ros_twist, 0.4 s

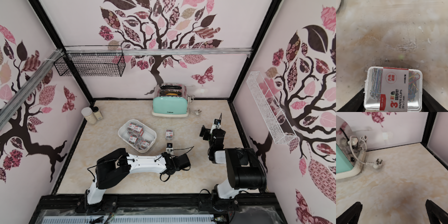R 391 -327 111, 93 -12 -35, -16 -98 -8, 93. L 210 -63 27, 50 1 -87, -2 -100 -2, 69. Camera -129 -60 899, 64 0 -77, -1 -100 -1

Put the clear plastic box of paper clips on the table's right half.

right_twist: {linear: {x: 0.000, y: 0.000, z: 0.000}, angular: {x: 0.00, y: 0.00, z: 0.00}}
right_gripper: {position: 0.093}
left_twist: {linear: {x: 0.000, y: 0.010, z: -0.011}, angular: {x: 0.03, y: 0.01, z: 0.02}}
left_gripper: {position: 0.088}
